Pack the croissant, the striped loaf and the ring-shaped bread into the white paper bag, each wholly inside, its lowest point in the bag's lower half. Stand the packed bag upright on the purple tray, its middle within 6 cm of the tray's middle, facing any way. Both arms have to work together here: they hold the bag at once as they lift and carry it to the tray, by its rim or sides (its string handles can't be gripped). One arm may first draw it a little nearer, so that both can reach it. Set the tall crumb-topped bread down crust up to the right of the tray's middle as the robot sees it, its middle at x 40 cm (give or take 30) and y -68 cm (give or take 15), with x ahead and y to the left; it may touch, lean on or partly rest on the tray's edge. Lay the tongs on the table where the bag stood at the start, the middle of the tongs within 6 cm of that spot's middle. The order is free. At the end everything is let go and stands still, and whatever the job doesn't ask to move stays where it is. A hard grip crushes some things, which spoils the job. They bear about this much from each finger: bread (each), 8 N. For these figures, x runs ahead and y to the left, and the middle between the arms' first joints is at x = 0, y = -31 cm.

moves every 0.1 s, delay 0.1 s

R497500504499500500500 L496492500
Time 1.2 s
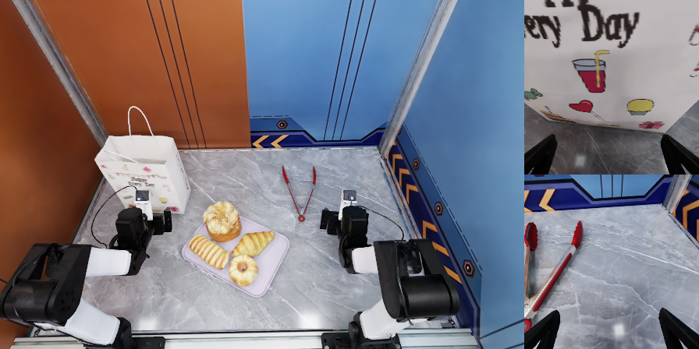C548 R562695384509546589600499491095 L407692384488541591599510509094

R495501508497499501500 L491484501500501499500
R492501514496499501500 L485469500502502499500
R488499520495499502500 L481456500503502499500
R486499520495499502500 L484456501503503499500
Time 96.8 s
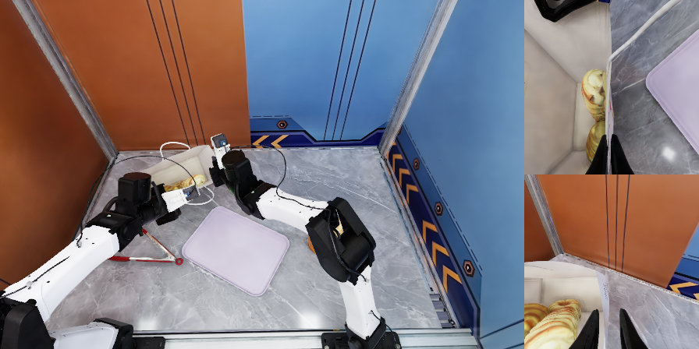C548 R462654406451522584586499551014 L437666378530557576537567435002

R496504503499500500493
R498502502 L500499499
R499498502 L501497499
R501490501 L502488499
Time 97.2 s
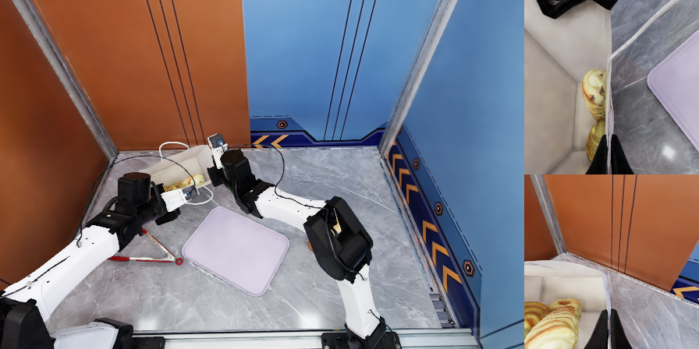C548 R460654407449522583585496553004 L436666378529557577538567436002

R501482501 L502480499
R504468499497500501497 L508465495498499498499
R508457496495498500497 L514455491496498497499
R515457490492495498497 L525453481493494494499
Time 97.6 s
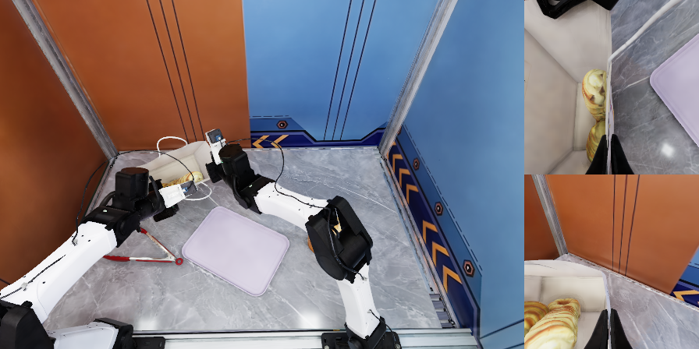C548 R459650408448523582584497555004 L436660379527559576539566436002

R522461484489493495497 L535456473491492491499
R525476479486491493497 L540469467488491489499
R523489478484490492497 L540480465486489488499
R521500479483491492497 L538489467485490489499
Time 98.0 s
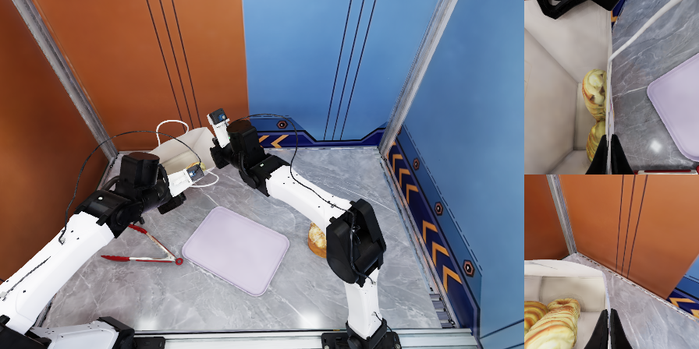C548 R464635405441530575578495563004 L444646374522561576548561437002

R520505479483491491497 L538492467485489488499
R521504477483491491497 L539491466486489487499
R519503479486493492497 L533492471489491489499
R520503478486493491497 L535492471489491488499
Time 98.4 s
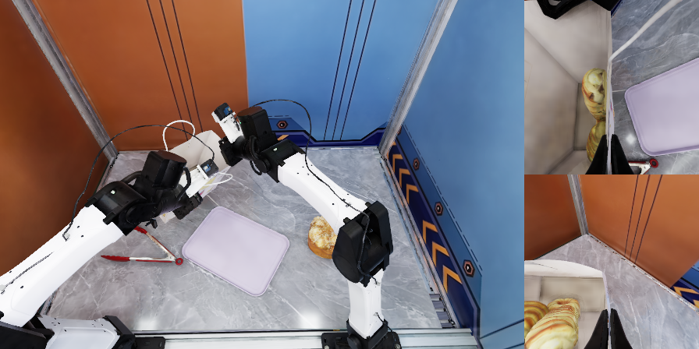C548 R469635401436544562568496573004 L455643366519568571562548438002

R521505478485492490497 L537492471488490487499
R519505480486493491497 L533493474490491488499
R517511480485492490497 L534497474488490487499
R514518479484492489497 L532502473487489487499
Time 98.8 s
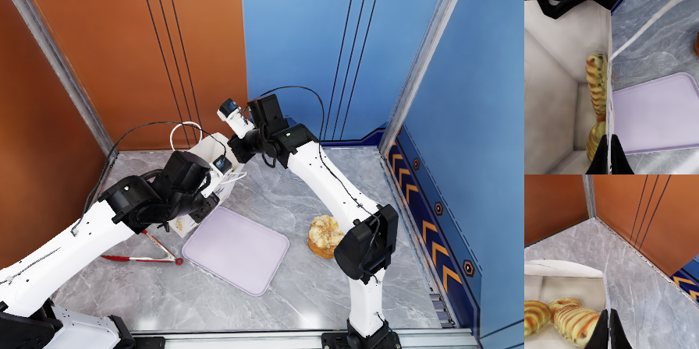C548 R476632396436556553560494580004 L466638359521570568572536441002

R511519483486494491497 L525503478488490490499
R511521483486495491497 L524506480489491489499
R510522484487496491497 L522507481490492489499
R509521485488496491497 L521508483491492489499
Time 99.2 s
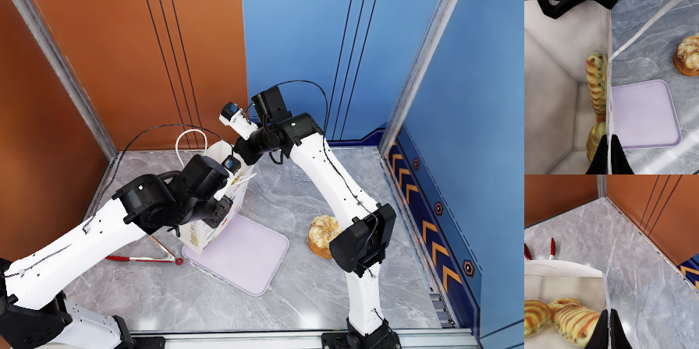C548 R480634392438566541552496585004 L474638354522574564581523445002

R510520487489497491497 L520507485492493491499
R509517490490499494497 L516505489494495493499
R508515492491500495497 L513505490494496494499
R506515493492501495497 L511506491495497495499
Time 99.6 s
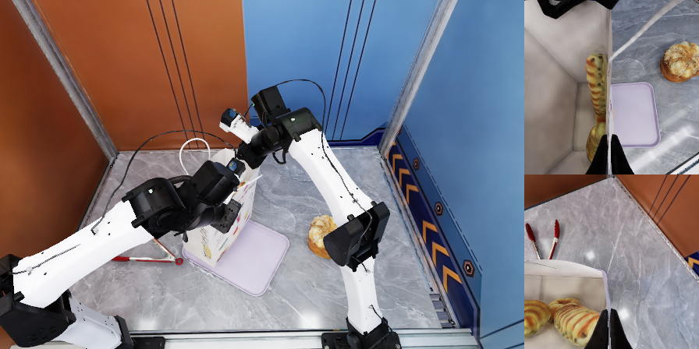C548 R482637389441574534547496588004 L479640351525575561585513449002

R506514493492501495497 L511506492495496495499
R506515493493501495497 L511506492495496495499
R507515494493501495497 L511507492495496495499
R507514494493501496497 L510507493496497495499
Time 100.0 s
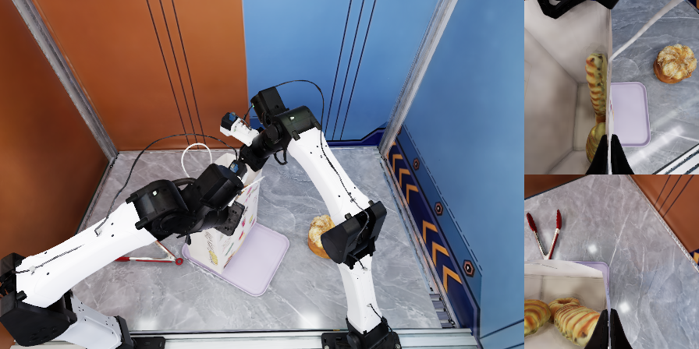C548 R483639388444577530544497590004 L481641349527576559587507451002

R505512496494502497497 L508506495497497496499
R504510498495502498497 L506505497498498498499
R503509500496503498497 L505504499498498498499
R502508500496503499497 L504504499
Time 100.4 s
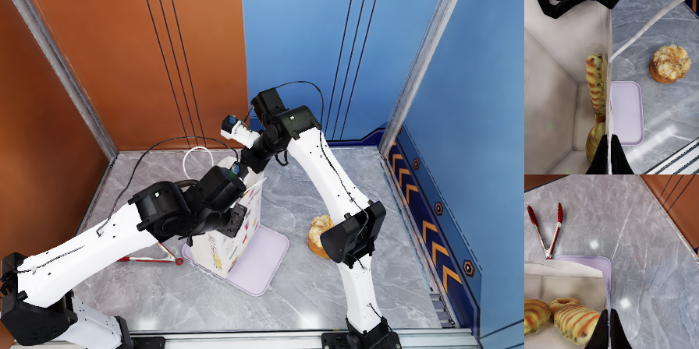C548 R484641387445579527543498590004 L482641348528577558588504452002

R502508500496503499497 L504504499
R502507501496503499497 L504504500
R502507501496503499497 L503504500
R502505501497503500497 L503503500
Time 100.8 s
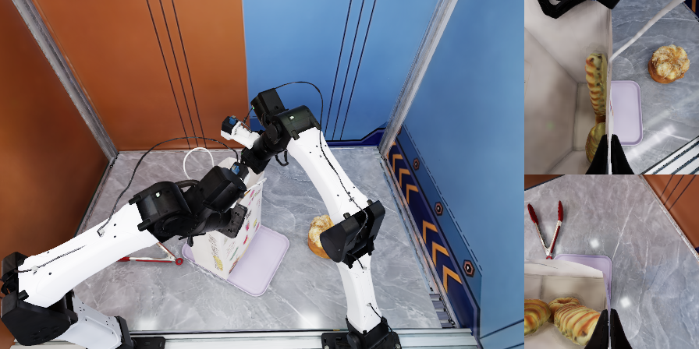C548 R484641386446580526542499591004 L483642348529577557588503453002

R501503500497504500497 L502502500
R501502500498504500497 L502501500
R501502500498504501497
R501502500498504501497
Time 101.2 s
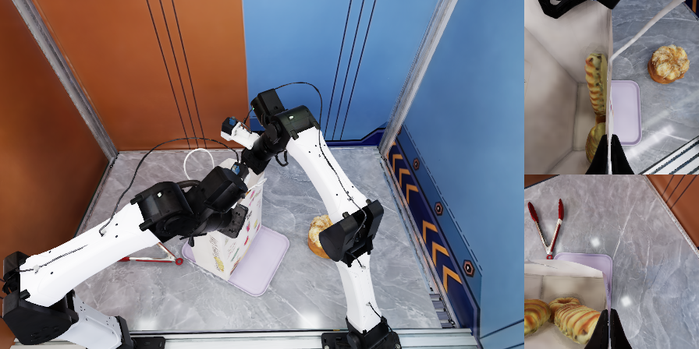C548 R484642386446580525542500591004 L483642348528577557588502453002

R501500501499503501497
R500495501501503501497 L501497501
R500493501501503501497 L501496501
R500493501 L501496501
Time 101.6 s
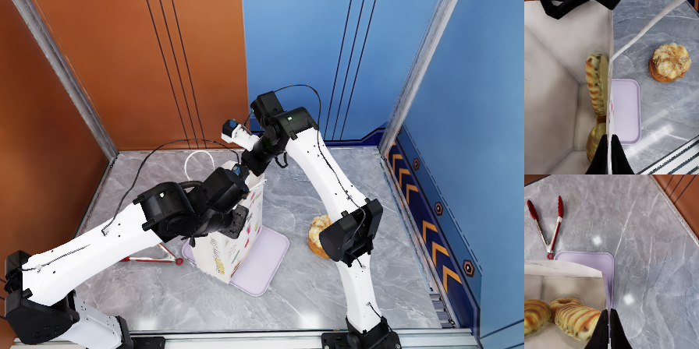C548 R485644386447581524543502590004 L483643347528578556589501454002

R500493501 L501496501
R500494501 L501496501
R500494501 L501496501
R500495501 L501497500
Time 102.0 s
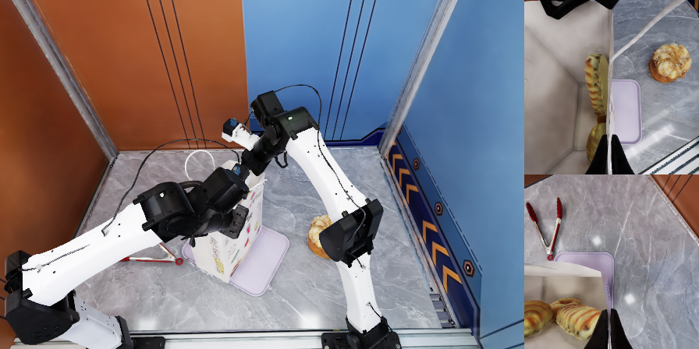C548 R485644386447581524545502589004 L483643348528578557589502454002

R499496500 L501497500
R499497500 L500498499
hold
hold
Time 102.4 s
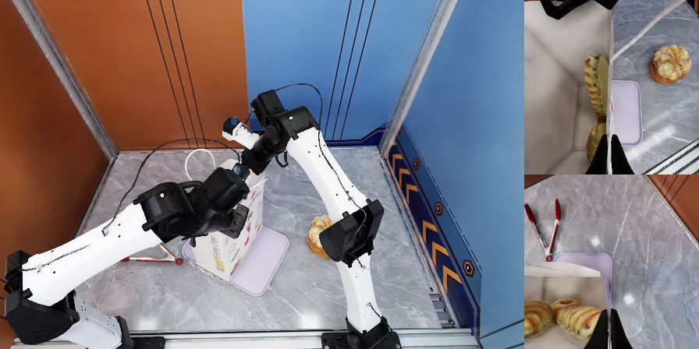C548 R485643387447581526546501589004 L483643348528577558588503454002

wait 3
R499504499 L500503498
R498507498500498499497 L500506497500499498499
R498513498 L500512497
R497516498501497498497 L500517496500499497499
